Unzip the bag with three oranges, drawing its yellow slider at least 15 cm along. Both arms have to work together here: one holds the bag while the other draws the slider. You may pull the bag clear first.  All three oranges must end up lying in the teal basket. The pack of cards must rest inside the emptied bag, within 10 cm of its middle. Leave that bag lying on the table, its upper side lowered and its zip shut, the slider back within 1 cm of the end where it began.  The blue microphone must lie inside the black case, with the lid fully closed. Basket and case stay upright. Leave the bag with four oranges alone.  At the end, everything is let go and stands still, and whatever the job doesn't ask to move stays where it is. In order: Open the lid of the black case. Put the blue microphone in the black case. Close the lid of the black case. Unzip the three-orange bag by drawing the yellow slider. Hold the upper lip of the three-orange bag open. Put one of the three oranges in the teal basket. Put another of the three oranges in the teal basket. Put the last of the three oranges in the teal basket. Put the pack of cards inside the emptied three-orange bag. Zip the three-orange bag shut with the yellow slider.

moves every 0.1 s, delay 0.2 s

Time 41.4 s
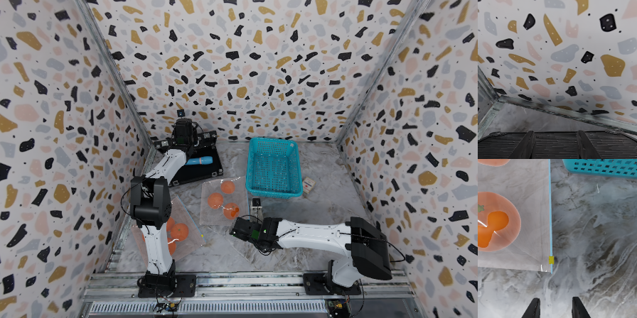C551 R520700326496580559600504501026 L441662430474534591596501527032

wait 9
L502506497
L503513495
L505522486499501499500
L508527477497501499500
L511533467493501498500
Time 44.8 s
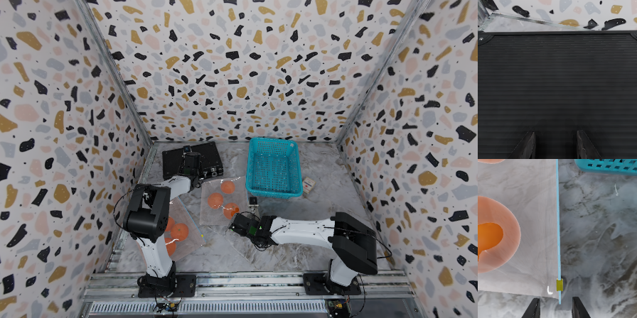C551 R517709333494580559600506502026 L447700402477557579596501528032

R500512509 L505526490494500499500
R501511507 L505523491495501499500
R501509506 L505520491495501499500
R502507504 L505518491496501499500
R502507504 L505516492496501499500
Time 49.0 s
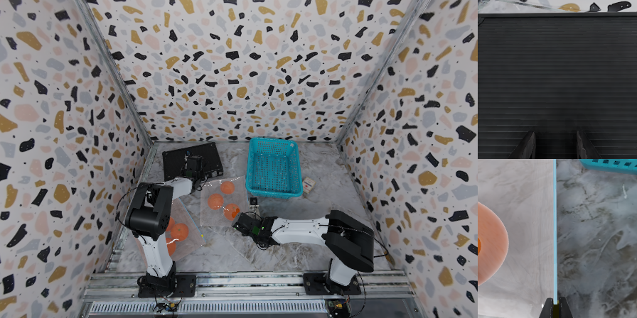C551 R521714334490579560599505509005 L449704398478563574596501527032

R522499470498486499496 L506450487502517500500
R520499467498487499495 L511446486505521501500
R514499466499490499496 L514443483509522500500
R511499465499493500496 L516441484512522500500
R508499472499496500496 L513444492515517500500
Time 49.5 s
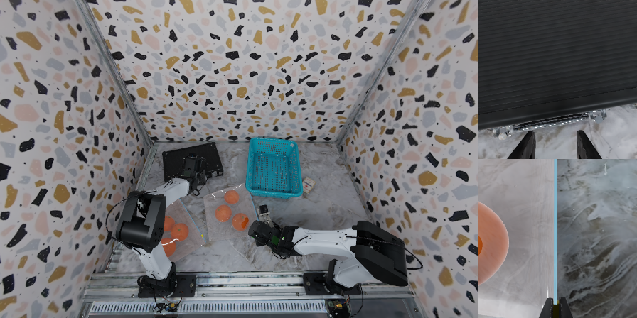C551 R531714324482580557597505524005 L455703385495576565600501506032

R509498475 L516447492515516500495
R510498477499503499495 L518449489516516500495
R511498476500505499495 L521449486516516500500
R511498476500507500495 L523448485517516499500
R512498476500508500496 L523449486517515499500
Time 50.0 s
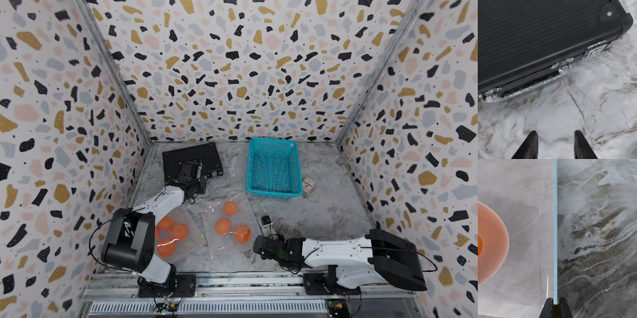C551 R532714313479580555595504530005 L462699371511579560599499484027

R511498476500509500495 L523452485516515499500
R510497477500510500495 L523454484516514499500
R509497479500511500495 L523456483516514498500
R508497480500511500495 L523458483516513498500
R507497484500510500495 L524459483516513498500
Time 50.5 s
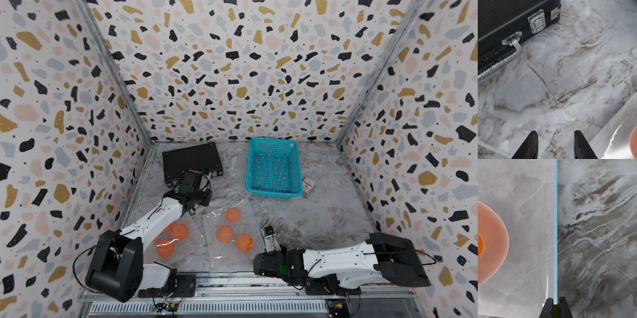C551 R534714304482580557597505525005 L472696356524580555593498464027

R506497486500510500495 L525460483516513497500
R505496487500509500495 L525461483516513497500
R504496489501508500495 L524463484515513496495
R504496491501506500495 L525464484515513495495
R503496493501506500495 L526465484515513495500
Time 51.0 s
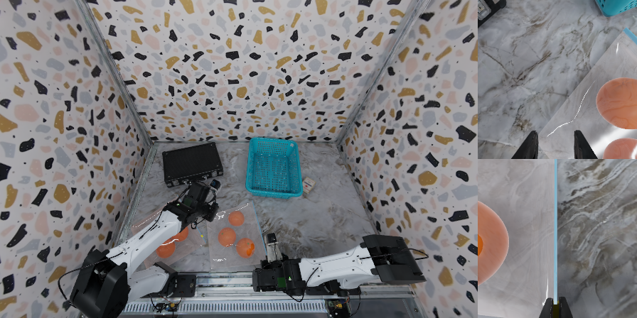C551 R534714298486580558598505517005 L482694340533581548584497446025

R503496496501504500495 L527467483515514494500
R502496497501503500496 L528468483514515493500
R502496498 L526469488514513493500
R502496498 L527471488513516492500
R501496499 L529473488513518492500
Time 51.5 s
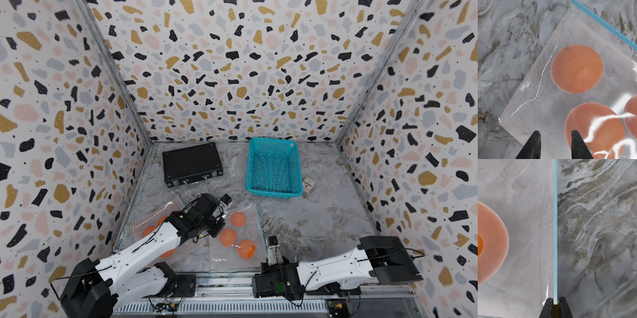C551 R535714297487580559599506513005 L490695325541583537570497429023

R501496499 L526477493512521491500
R501496499 L524479499512523491500
R500496500 L519485508513516490500
R499496501 L516491514513510490500
R496496501 L513493517513505490500
